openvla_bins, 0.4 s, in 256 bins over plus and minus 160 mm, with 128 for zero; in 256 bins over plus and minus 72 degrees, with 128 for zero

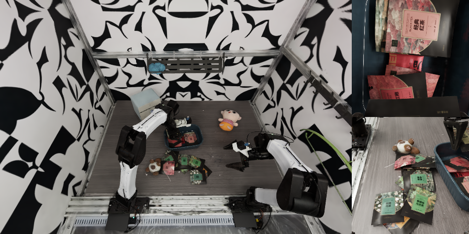R 255 197 739, -91 20 35, 7 -77 63, 86. L 6 102 910, 33 57 76, 24 72 -65, 77. Camera 883, 0 -63 -78

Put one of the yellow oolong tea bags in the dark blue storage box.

128 128 128 128 128 128 255 128 151 157 128 128 128 221
